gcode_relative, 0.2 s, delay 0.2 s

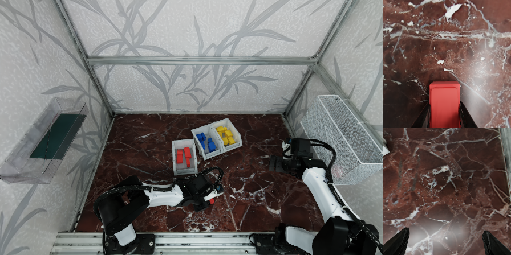R 294 -356 137, 47 -9 -88, -18 -98 0, 91. L 173 -15 18, 14 -46 -87, -96 -29 0, 31. Camera -106 58 904, 63 0 -78, 0 -100 0

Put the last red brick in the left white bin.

T1 G91 G1 X0.0 Y0.0 Z0.0 A0.0 B0.0 C0.0 S92.6
T2 G91 G1 X26.7 Y17.1 Z25.5 A1.6 B3.6 C11.1 S0.0
